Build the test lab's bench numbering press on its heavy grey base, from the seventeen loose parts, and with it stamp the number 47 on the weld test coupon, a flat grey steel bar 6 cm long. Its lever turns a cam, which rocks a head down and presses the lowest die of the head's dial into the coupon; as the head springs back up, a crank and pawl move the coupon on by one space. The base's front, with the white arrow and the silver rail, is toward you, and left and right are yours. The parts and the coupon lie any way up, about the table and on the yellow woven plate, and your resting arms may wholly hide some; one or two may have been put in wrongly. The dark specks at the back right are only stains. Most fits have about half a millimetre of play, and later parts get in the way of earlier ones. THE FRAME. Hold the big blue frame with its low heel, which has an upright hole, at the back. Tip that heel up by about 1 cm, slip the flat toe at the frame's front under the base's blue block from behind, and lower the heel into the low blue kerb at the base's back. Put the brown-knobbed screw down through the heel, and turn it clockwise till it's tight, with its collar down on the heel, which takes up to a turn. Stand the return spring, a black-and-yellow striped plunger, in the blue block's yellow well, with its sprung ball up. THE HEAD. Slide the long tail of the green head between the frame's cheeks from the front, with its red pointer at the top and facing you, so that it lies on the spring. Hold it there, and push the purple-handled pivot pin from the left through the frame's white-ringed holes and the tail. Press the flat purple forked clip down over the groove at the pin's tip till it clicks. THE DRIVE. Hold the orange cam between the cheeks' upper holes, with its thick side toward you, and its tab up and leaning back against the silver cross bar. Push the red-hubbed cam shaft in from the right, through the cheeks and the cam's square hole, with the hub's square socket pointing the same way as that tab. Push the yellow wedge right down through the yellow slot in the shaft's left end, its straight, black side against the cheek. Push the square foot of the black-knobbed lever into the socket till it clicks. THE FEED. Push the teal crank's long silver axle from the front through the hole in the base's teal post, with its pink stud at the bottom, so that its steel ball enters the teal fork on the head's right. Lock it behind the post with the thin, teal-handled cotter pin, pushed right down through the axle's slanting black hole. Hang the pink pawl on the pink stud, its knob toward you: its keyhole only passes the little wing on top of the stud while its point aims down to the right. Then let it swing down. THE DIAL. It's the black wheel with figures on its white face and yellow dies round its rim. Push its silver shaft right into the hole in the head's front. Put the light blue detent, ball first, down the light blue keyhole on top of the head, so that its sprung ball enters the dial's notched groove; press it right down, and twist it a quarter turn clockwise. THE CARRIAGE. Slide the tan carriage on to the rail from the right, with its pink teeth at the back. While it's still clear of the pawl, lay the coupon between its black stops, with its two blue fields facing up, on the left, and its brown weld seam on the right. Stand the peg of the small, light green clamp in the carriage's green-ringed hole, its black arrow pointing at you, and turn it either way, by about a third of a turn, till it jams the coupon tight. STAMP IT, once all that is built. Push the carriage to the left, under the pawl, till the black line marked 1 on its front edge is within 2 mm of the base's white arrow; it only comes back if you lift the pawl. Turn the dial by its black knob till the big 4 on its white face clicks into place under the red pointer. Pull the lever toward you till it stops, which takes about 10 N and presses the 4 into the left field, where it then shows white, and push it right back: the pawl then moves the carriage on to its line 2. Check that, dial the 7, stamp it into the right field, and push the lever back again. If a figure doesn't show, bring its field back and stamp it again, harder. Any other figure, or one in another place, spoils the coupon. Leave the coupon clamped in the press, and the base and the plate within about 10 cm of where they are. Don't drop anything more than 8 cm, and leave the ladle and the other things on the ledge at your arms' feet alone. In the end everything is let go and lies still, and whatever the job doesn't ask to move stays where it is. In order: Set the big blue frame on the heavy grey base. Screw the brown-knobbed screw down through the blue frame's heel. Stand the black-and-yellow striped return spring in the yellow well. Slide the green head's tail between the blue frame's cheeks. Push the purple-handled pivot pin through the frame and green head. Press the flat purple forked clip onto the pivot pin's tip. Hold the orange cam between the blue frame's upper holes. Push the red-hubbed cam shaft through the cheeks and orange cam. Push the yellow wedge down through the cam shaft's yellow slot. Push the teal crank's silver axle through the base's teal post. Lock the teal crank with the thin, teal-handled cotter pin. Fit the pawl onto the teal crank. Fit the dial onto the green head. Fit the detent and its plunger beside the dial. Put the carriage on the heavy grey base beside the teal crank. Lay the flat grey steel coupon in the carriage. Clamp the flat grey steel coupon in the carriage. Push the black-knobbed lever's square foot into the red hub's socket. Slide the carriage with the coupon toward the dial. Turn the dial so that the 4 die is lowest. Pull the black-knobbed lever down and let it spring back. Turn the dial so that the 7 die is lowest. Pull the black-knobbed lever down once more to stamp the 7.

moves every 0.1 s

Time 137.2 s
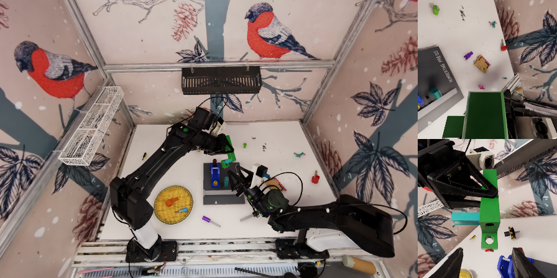C550 R522659344442485580570542558052 L519649357575564514565431466018

R490490487503493489500 L462484507523509502490
R487494487502492486500 L462487504525511503490
R484493486502491486500 L464496501524513504490
R484492486503491486500 L467504499523514505490
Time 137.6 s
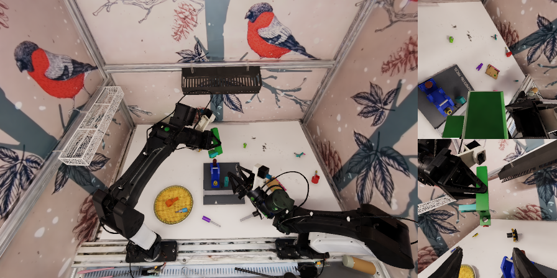C550 R521654339437485576569534564053 L506642360575560526563445445018

R484492486503490485500 L470507499522515505490
R485493486503490484500 L473507497523515504490
R485490485504489483500 L475505497524516503490
R484488482505487482500 L478505496526516502490
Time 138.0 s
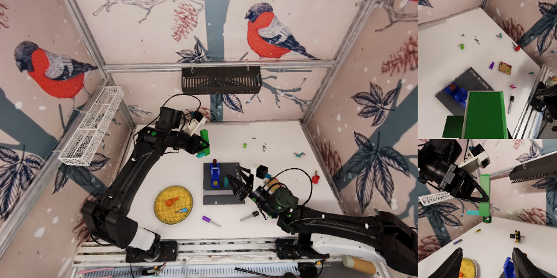C550 R519649335430489571567523570053 L494643360574559531559463428018

R484488480506486480500 L481503497527516502490
R485488479506485478500 L484504496527516501490
R485488478507484476500 L485505496527516501490
R487490479508483475500 L486506496528516501490
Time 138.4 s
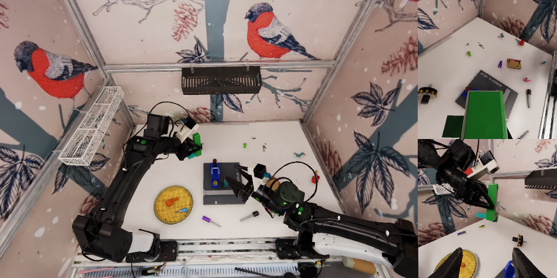C550 R516641330421494561561506579053 L487644358576554537551486415018

R488493479508482474500 L488507495528516501490
R490497480508481473500 L491508494528516501490
R493498482508481473500 L493509492528516501490
R495499484508481473500 L495510491528516501490
